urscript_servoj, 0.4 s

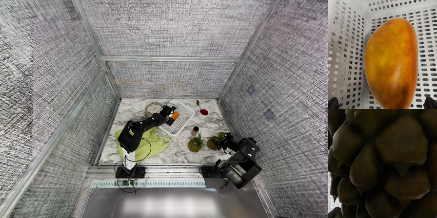R joints -54 63 33 -60 -65 88, 208 -332 140, 73 53 -43, -59 81 -2, 92. L joints -36 107 75 -17 -9 12, 412 30 114, 61 -26 -75, -62 -74 -25, 92. Camera -132 79 882, 64 -1 -77, -1 -100 1
servoj([-0.9502, 1.1082, 0.5790, -1.0476, -1.1409, 1.5411]) # right
rq_move(3) # right
servoj([-0.6335, 1.8741, 1.3133, -0.2918, -0.1568, 0.2064]) # left
rq_move(3) # left

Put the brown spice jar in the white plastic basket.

servoj([-1.1308, 1.2135, 0.7581, -1.4748, -1.0838, 1.1070]) # right
rq_move(1) # right
servoj([-0.5519, 1.6201, 1.2084, -0.4750, -0.1081, 0.1660]) # left
rq_move(1) # left
